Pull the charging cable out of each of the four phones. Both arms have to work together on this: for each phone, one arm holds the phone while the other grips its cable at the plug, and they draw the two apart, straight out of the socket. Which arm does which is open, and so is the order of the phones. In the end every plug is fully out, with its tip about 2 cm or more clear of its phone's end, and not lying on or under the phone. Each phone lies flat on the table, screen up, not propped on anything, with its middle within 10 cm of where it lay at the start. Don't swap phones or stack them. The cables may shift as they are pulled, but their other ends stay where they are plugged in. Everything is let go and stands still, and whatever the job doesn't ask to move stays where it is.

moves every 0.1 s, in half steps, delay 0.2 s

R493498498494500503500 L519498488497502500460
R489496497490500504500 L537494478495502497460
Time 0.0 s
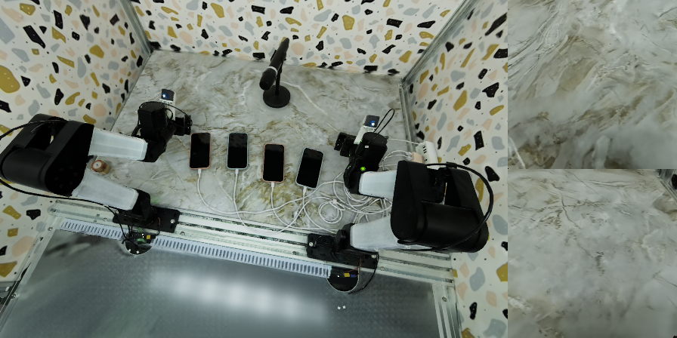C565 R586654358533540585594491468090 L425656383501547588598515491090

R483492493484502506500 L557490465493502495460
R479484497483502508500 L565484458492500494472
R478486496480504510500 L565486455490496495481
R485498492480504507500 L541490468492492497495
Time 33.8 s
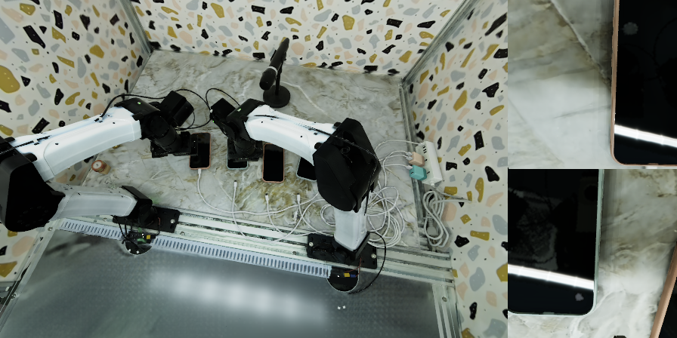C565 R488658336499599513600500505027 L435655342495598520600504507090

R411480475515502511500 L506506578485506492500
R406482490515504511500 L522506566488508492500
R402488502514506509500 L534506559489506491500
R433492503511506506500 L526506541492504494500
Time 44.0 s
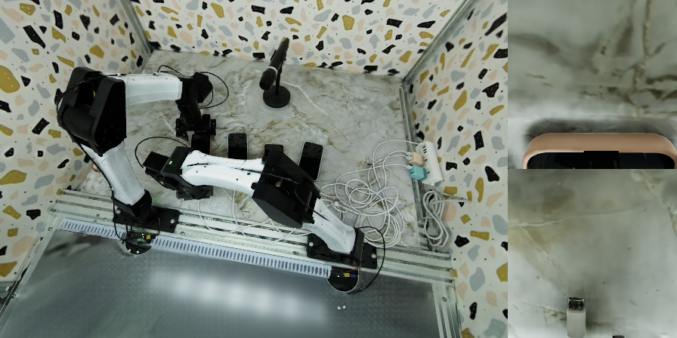C565 R451666310497599511599502510025 L446668364498600497600502505090

R551382482503500503540 L494370487506498497500
R562392474501500504540 L488384478
R545422481503500506540 L490416480
R523454490501500504525 L494440487
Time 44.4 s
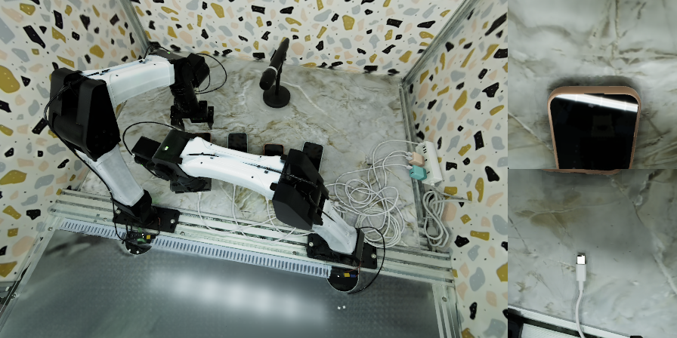C565 R454649310495599512599504510054 L446652365499600498600501505090

R500482497501500504516 L497456494506498497500
R494496500 L501460501507498496500
R493496501 L504460507510498496500
R490496501 L504460507512498495500
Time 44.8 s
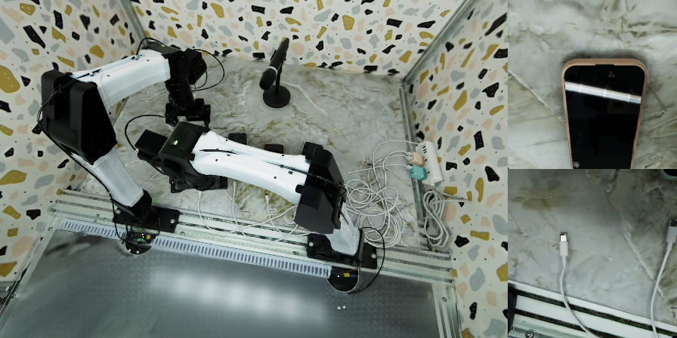C565 R459641308494599513599505510089 L444648362498600495600502505090

R490496501 L504464510512498495500
R490496501 L503476506507498496500
R491496502 L501490504
R491496502
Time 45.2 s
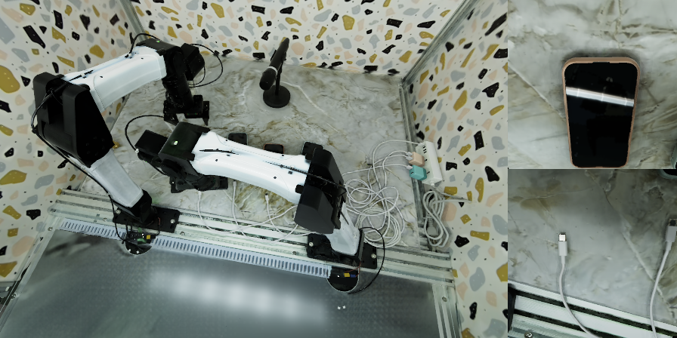C565 R459641307494599513599505510089 L445644363500600499600500505090

R491496502 L500504500
R491496502 L500504500
R493496501 L501504501
L501504501
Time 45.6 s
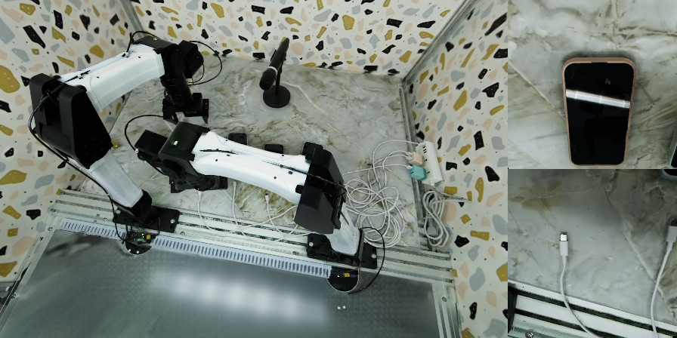C565 R459641308494599513599505510089 L445643363500600500600500506090

L501504501
L501504501
L501504501
L501504501
L501504501
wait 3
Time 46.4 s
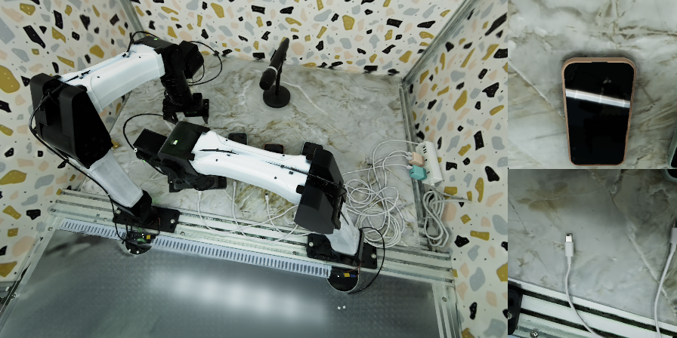C565 R458640308492599513599506510089 L445643363500600500600500506090

hold
hold
hold
hold
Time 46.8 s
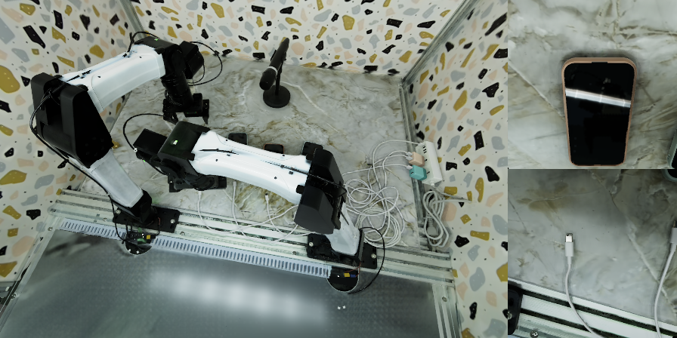C565 R458640308492599513599506510089 L445643363500600500600500506090

hold
hold
hold
hold
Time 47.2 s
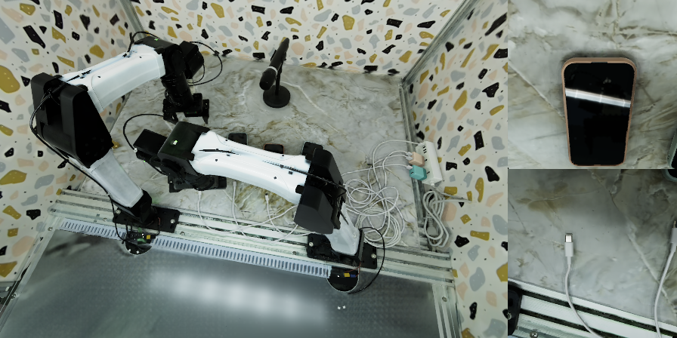C565 R458641308493599513599506510089 L445643363500600500600500506090

done
